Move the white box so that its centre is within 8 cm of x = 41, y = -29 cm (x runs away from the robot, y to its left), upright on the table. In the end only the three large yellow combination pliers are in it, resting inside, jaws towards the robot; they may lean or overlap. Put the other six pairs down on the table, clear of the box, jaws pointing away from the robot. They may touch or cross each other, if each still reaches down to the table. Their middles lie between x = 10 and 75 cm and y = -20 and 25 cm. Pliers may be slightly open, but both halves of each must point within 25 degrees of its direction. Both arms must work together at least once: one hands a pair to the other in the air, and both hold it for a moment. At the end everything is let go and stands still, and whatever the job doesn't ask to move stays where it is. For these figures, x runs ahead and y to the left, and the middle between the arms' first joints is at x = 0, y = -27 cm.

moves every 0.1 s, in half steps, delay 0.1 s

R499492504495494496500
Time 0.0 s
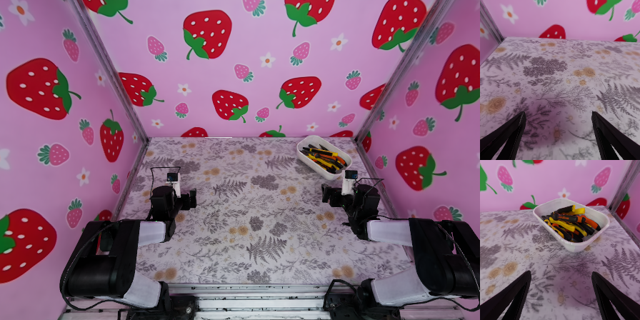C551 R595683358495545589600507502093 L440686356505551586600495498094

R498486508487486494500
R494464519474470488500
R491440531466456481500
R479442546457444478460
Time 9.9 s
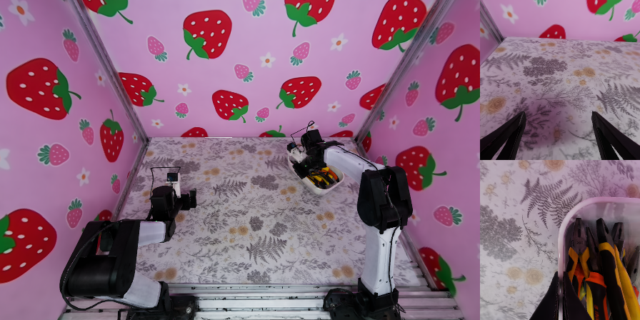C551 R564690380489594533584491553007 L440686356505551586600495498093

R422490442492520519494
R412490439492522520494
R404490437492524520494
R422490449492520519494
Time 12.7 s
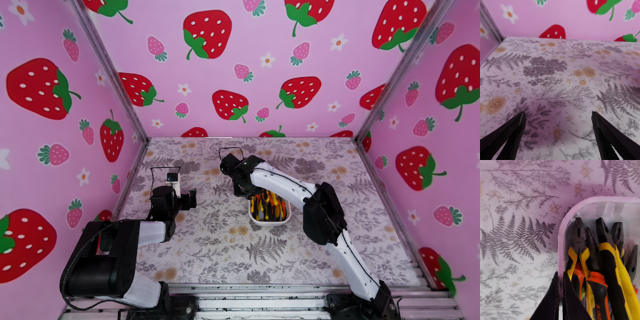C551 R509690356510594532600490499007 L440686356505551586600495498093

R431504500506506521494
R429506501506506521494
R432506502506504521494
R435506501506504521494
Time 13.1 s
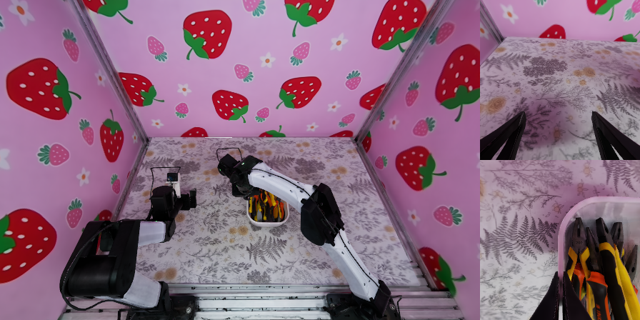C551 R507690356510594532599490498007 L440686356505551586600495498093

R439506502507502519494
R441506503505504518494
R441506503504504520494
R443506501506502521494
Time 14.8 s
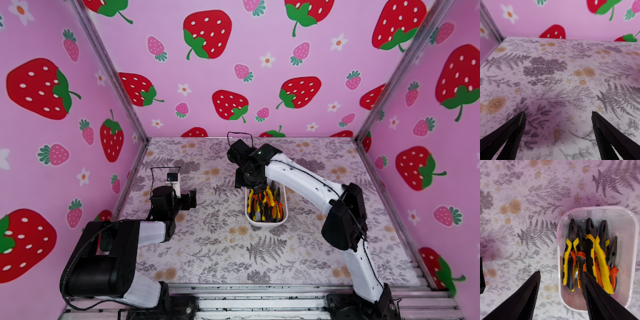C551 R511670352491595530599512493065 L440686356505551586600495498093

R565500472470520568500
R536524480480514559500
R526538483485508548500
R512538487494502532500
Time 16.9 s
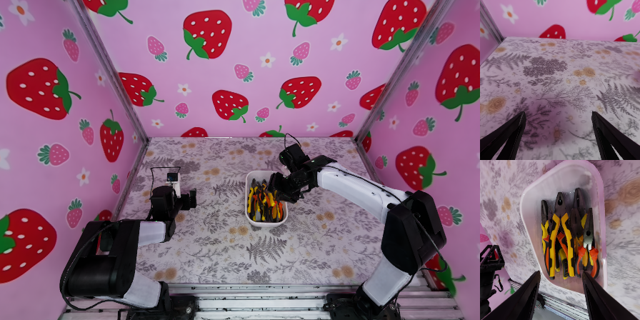C551 R530674344460590518587544476065 L440686356505551586600495498093

R502504501
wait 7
R499504502
R499508502
R497516501
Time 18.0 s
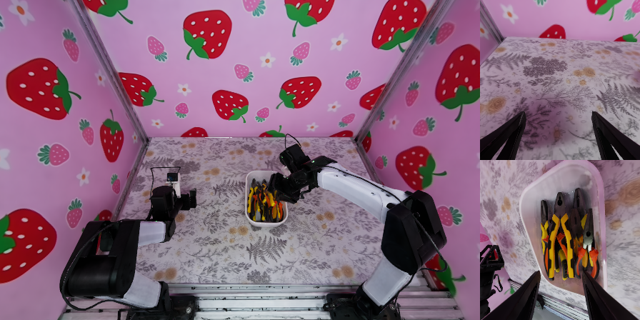C551 R530675344459590518587544476065 L440686356505551586600495498093

R495524503
R490532505
R483538507
R481546507
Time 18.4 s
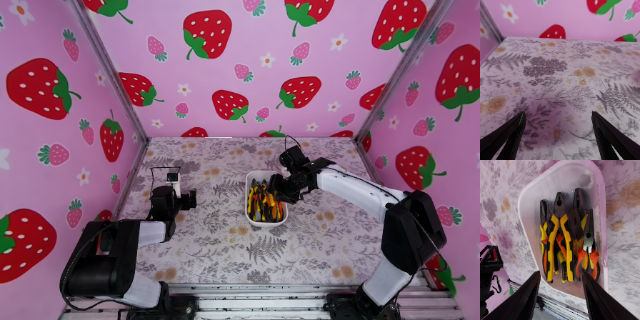C551 R530676344459589519586545476065 L440686356505551586600495498093

R481552507
R482552503
R482546503
R485540502
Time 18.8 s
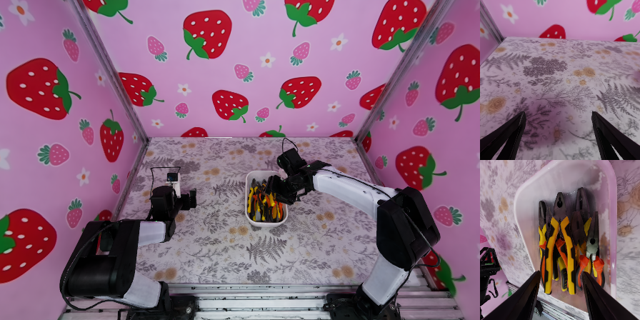C551 R528681346458589519586545477065 L440686356505551586600495498093

R487540502
R487540500495502496500
R490538499495502496500
R490536497495502496500
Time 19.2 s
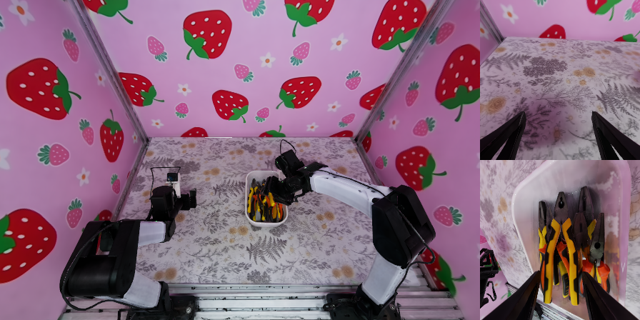C551 R527683346458588520586546478065 L440686356505551586600495498093

R492534498495502496500
R492532498495502496500
R495530496493502496500
R495528494493502496500
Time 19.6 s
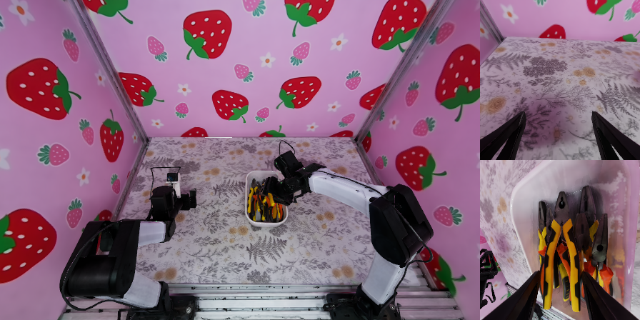C551 R526684347457588520586546478065 L440686356505551586600495498093

R495528494493502496500
R495526494493502496500
R495526494493502496500
R495526494493502496500
R495526494493502496500
R495528494493502496500
R497522495495502496500
R499512497
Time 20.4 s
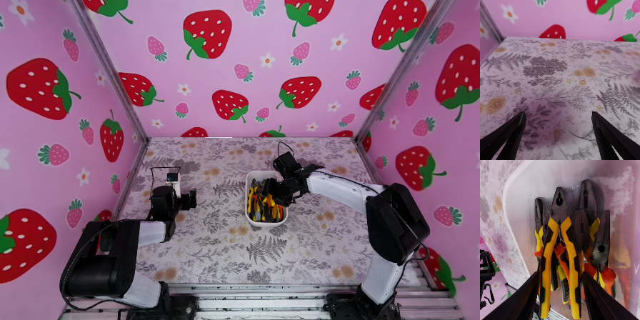C551 R526686346458589518586546476065 L440686356505551586600495498093

R499512497
R499514497
R499514497499500497460
R499514497499500497460
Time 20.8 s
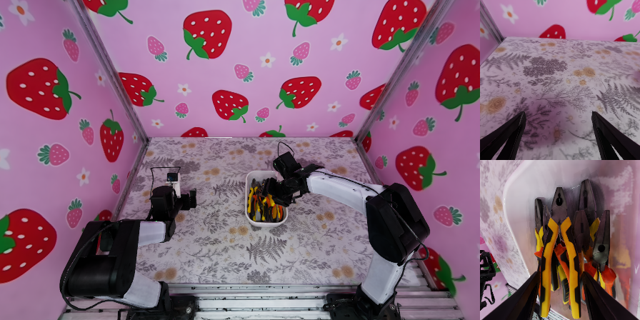C551 R526685346457588519585546476058 L440686356505551586600495498093

R504516495497500495460
R504516495497500495460
R504516495497500495460
R504516495497500495490
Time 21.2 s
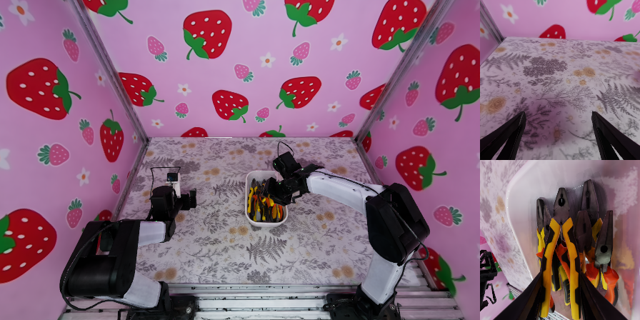C551 R525685347457588519585547476051 L440686356505551586600495498093

R504514495497500495490
R504514495497500495490
R504514495
R504506495498500493490
R504498495499500491490
R505470497502498486490
R507442498506496481490
R509420499512492476490
R511404505518490474490
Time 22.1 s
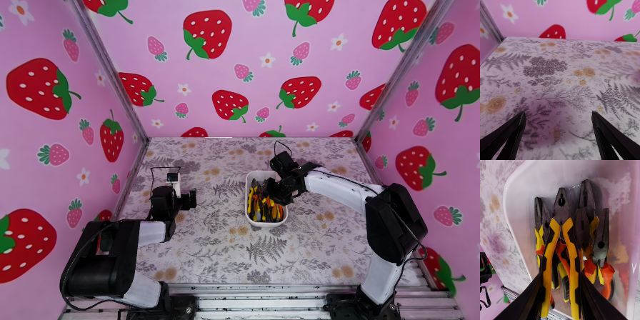C551 R526684345464591517589540477051 L440686356505551586600495498093

R514400517528486469490
R518402522537484463490
R525414522543482455490
R533424523547480450490
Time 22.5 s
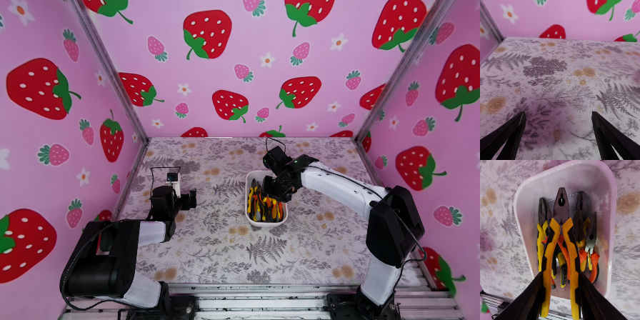C551 R526678344476595520595527484051 L440686356505551586600495498093

R534430525545482455490
R530428532543486463490
R522428536536492480490
R516430536530498490490
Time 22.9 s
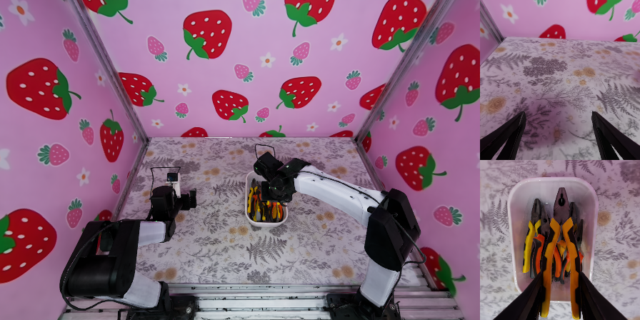C551 R529676342497596529600504498051 L440686356505551586600495498093

R508432534525500499490
R505432531524502503490
R501434530524502505490
R499434529523502507490
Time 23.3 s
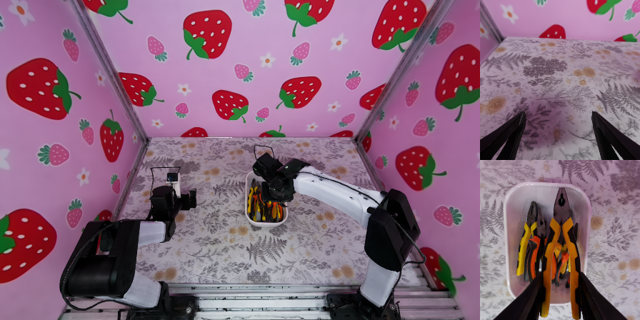C551 R531676343503594533600497501051 L440686356505551586600495498093

R500434527521502507490
R500434527521502507490
R500434527521502507490
R498434527521502507490
R499434529523502507490
R497434529523502507490
R497434529523502507490
R497434529522502509490
R497434529520502508490
R498434527520502508490
R498434527520502508490
R497434529520502508490
R497434529520502508490
R497434529520502508490
R497434529520502508490
R497434529520502508490
R499438525520502508490
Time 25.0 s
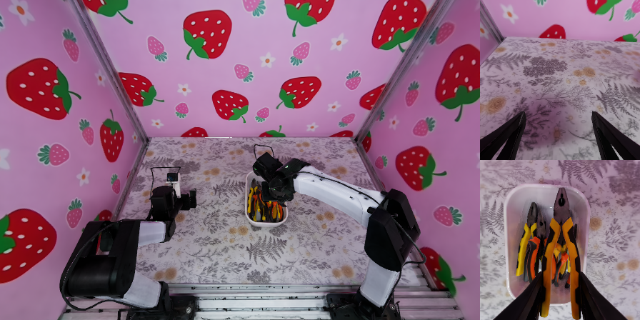C551 R531675344503594534600497501051 L440686356505551586600495498093

R500448521517502507490
R500468515511502504490
R499488510506502502490
R498498508
